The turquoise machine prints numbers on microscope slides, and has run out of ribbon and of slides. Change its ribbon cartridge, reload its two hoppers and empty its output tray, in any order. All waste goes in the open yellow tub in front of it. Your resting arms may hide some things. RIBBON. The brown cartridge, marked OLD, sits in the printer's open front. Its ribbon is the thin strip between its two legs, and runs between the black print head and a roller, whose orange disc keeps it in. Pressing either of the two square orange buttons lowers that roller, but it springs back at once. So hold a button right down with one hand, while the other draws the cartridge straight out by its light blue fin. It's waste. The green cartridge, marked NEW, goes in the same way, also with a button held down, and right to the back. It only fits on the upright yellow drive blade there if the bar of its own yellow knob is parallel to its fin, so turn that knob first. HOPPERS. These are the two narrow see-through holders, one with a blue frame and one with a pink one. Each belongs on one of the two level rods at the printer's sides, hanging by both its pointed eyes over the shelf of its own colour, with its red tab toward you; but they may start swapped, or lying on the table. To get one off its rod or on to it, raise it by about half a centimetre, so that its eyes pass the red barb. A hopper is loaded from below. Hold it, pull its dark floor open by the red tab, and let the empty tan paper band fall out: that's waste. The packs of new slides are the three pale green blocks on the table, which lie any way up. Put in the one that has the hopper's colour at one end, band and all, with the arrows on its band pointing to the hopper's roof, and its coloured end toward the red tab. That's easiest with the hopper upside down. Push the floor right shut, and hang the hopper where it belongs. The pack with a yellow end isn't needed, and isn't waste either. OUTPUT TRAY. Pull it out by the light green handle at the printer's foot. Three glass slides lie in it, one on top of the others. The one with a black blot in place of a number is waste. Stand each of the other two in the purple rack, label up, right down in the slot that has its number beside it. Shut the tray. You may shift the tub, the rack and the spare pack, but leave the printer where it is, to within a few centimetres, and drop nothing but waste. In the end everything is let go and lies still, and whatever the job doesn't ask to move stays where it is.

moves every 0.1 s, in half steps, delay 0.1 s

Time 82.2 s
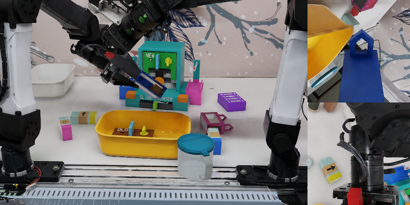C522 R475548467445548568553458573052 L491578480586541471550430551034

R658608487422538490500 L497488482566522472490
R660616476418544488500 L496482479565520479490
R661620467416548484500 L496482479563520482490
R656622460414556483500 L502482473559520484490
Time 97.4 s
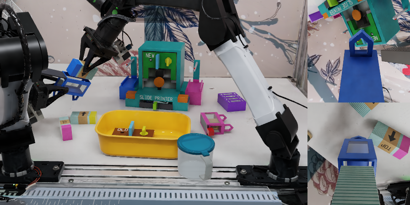C522 R449568483443582503554540426026 L438581481575511565443462572034

hold
R499494497
R499492497
R499494497
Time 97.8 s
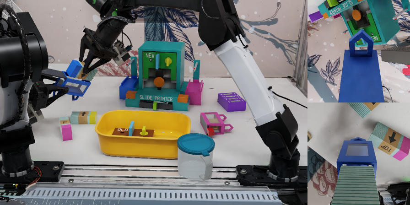C522 R449569483443582503554540426026 L438581481575511565442462572034

R499494497
R499494497
R499494497
R499496497
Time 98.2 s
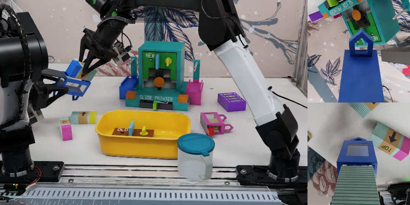C522 R449569483443582502554540426026 L438581481575511565442462572034

R498496499
R498498499
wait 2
R498498499
R498500499
hold
R498502499
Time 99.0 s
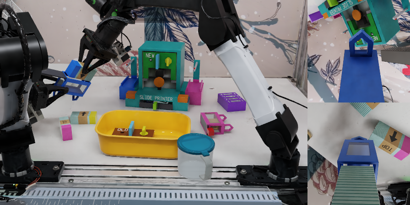C522 R448569483442582502554540426026 L438581481575511565442462572034

hold
R498502499
hold
R498502499
R498502499
R498504499
R497504501
R497506501
R497506501
R497506501
R497506501
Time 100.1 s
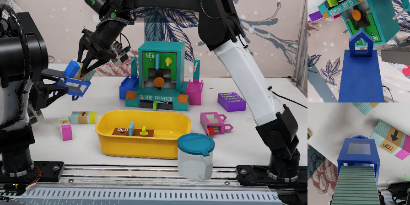C522 R448569483442581502554541426026 L438581481575511565442462572034

R497508501
R496512502
R492516502
R489522503
R486524503
R485528502
R482532503
R482532503
R483530501
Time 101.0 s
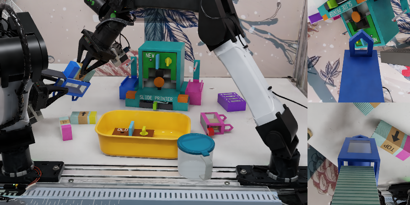C522 R447570483442581503554541427026 L438581481574512566442462572034

R483530501 L501496498
R484528500 L501494498
R484528500 L501494498
R484528500 L503494499
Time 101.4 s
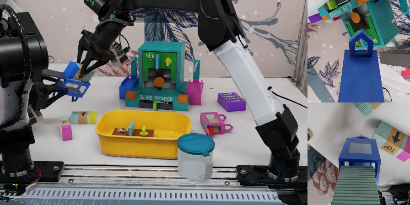C522 R447570483442581503554541427026 L438581481574512566442463572034

R485526498 L503492499
R488520497 L503490499504504500490
R497504501 L502494501
R506490501 L502494501
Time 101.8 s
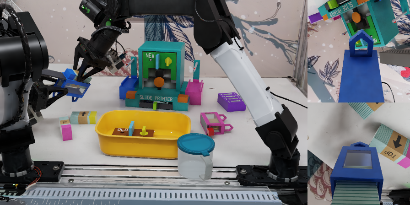C522 R444575483442582502554541426026 L438581481574512566442463572034

R506490501 L502492501
R506490501 L502494501
R506490501 L502494501
R506490501 L502494501
R504490500 L500494500
R504490500 L499494502
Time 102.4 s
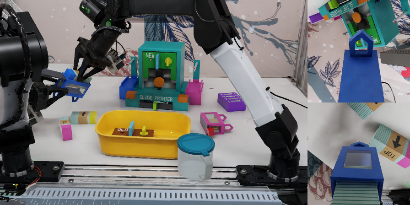C522 R444575483442582502554540426026 L438581481574512566442463572034

R504490500 L499494502
R504490500 L499494502
R504492500 L500496500
R504494500
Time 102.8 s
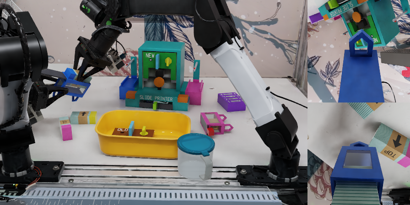C522 R444574483442581502554540426026 L438581481575512566442462572034

R504494500
R506494499
R504494498
R504496498
R503496499
hold
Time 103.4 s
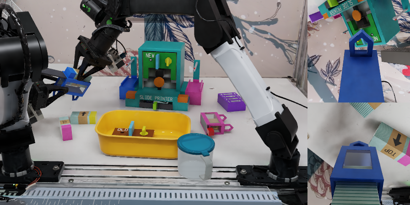C522 R445574483442581502554540426026 L438580481575511565443462572034

hold
hold
R502500501500500500516
R502498501500500500516
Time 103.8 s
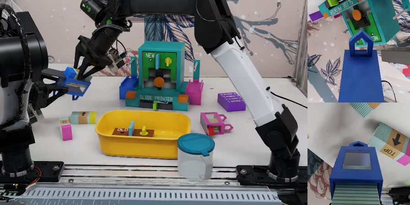C522 R445574483442581502554540426028 L438580481575511565443462573034

R502500501500500500512
L497502501
R500504500 L497504501
R500504500 L497504501
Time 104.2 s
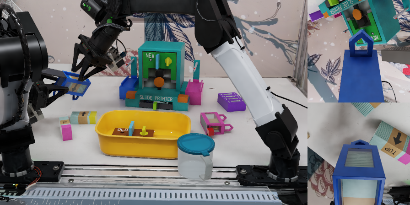C522 R445573483442581502554541426041 L438580481575511565443462573034

R521484496497498498500
R539462494497496498500
R537448490502490501500
R529440492509484508500
R512456491522470511500 L498488508515502514490
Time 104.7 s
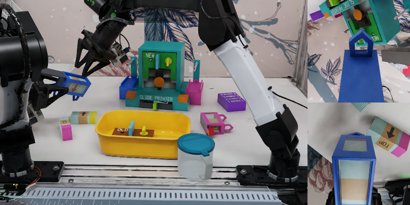C522 R448568481441581500555541427041 L438581481575511565443463573034

R503478488530456509500 L495472516529504525490
R495496485540444508500 L496466518536504529490
R491502485549434509500 L497468517534502528490
R488500481556428511500 L498480511528500524490
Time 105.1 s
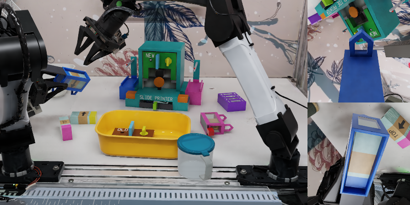C522 R449561479436577499565554446041 L438577482576510565447451569034

R486490480561422516500 L496486510524498522490
R485486479566420519500 L495492509519496519490
R482484480567420520500 L495494509516496517490
R481488477569420521500 L495498509511496513490
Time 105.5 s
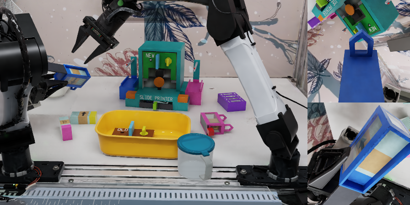C522 R449559477432573497573567487041 L438575482576509565452441565034

R478490475568420523500 L496502507509496512490
R477492472570420524500 L496502507505496510490
R476490474571422525500 L497502505505496510490
R476488474573422526500 L497502505505498508490
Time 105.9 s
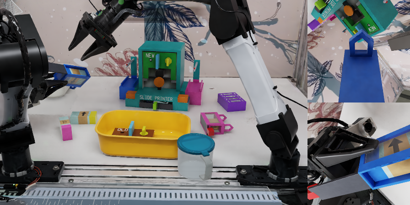C522 R447556474427568492562570534041 L438575482575509565453438563034

R478486475574424529500 L500500504505498508490
R479486473576424530500 L500498504503498507490
R479486473574426532500 L500496504
R477486472576426533500 L500496504501498503490
